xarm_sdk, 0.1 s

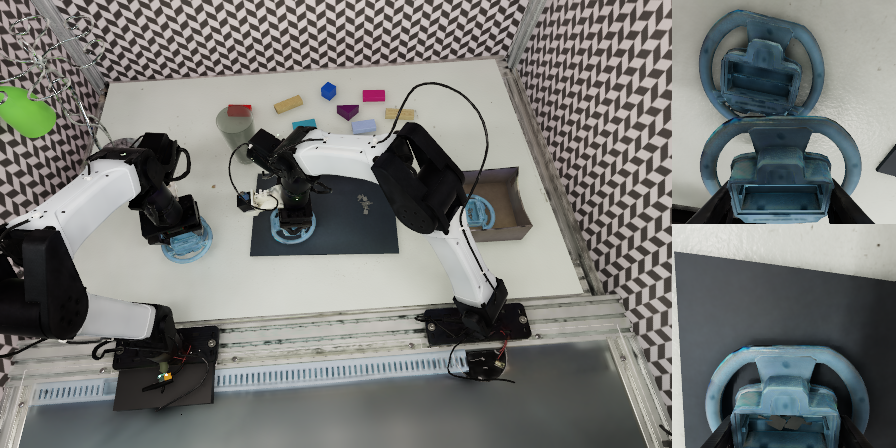R 258 53 32, -3 18 -98, 100 8 -2, 59. L 211 271 77, -1 0 -100, 26 -97 0, 59. Camera -182 -31 836, 46 -1 -89, -7 -100 -2
right.set_servo_cartesian([258.0, 52.5, 31.8, -179.1, -10.2, 94.3])
right.set_gripper_position(540)
left.set_servo_cartesian([211.2, 271.3, 77.4, -179.9, 0.4, 14.9])
left.set_gripper_position(541)

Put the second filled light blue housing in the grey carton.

right.set_servo_cartesian([258.3, 38.6, 70.5, -179.7, -10.2, 94.0])
right.set_gripper_position(484)
left.set_servo_cartesian([212.4, 266.6, 77.5, -180.0, 0.4, 12.7])
left.set_gripper_position(480)
